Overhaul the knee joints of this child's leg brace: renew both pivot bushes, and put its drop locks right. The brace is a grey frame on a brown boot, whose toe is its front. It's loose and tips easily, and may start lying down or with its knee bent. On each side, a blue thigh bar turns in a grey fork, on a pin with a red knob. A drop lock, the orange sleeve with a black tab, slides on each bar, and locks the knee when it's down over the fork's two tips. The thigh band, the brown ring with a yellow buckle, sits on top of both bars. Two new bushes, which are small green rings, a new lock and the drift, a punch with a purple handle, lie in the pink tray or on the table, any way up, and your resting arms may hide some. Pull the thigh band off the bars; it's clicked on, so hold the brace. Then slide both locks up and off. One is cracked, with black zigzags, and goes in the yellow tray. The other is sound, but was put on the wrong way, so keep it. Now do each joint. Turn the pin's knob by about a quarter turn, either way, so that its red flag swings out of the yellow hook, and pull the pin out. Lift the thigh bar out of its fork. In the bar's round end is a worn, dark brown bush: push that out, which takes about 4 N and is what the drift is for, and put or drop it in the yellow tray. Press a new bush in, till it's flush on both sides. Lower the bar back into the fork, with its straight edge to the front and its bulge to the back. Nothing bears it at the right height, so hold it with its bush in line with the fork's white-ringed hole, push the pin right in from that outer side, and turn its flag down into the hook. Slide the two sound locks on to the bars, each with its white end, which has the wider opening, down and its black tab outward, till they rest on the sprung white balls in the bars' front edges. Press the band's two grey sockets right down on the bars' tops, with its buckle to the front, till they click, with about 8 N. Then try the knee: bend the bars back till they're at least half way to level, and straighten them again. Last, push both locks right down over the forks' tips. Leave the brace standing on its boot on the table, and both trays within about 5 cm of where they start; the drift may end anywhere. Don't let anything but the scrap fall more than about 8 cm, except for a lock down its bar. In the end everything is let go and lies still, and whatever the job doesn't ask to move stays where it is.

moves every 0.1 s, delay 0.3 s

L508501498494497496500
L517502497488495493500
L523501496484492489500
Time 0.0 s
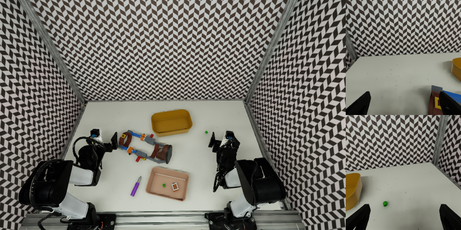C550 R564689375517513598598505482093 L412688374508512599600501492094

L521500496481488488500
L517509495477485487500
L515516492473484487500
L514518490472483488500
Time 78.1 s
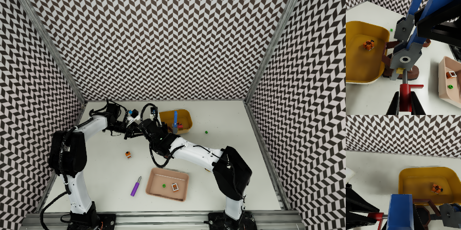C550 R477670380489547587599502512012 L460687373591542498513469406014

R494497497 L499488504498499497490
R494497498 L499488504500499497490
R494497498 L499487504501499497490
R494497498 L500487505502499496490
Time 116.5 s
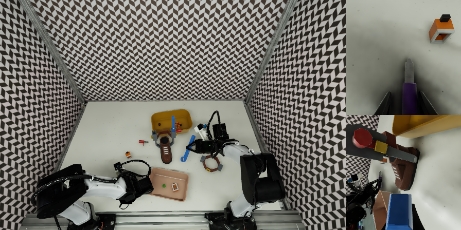C550 R515700360419555520558576530012 L436721328464569563587499550036

L500487501
L501477501
L504468501498500498500
L506464500497500497500
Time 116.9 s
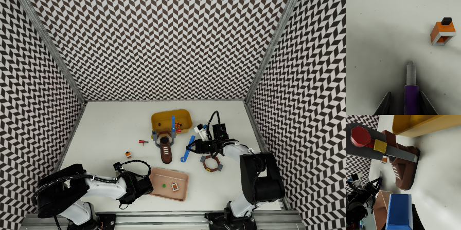C550 R515700360419555520558576529012 L435720329463568564586500550036

L516467495492500496500
L524472488486501495500
L521484487486501496500
L525490482485502495500
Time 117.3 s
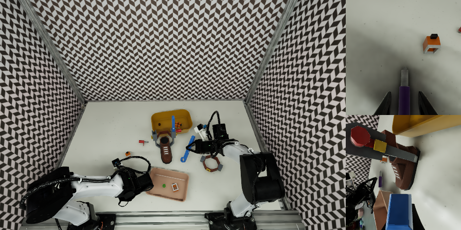C550 R515701360418555520558576529012 L437711330464568564586497551036

L529495479483501495500
L539493479482501493500
L544494479482500492500
L543497477482500493500
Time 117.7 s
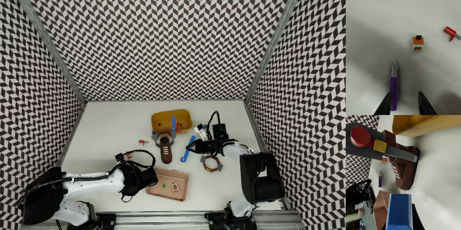C550 R515701360418555520558576529012 L444703329468574559586497551036

L543499475482500493500
L530501478485500495500
L531503478485500494500
L534504478484500494500
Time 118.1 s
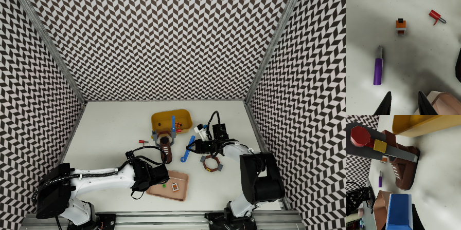C550 R515701360418555520558576529012 L459700327474583550587497550036

L543505478484500493500
L534505480486500494500
L529507480486500494500
L525508480486500494500
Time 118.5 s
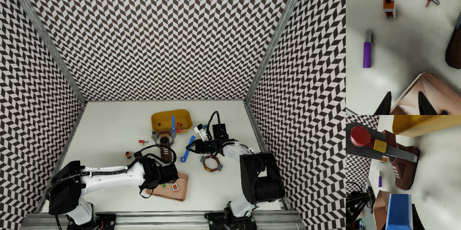C550 R515701360418555520558576530012 L469700324478588542586498550036

L527508482486500493500
L526508482487501494500
L523506483488501494500
L520506485489501494500
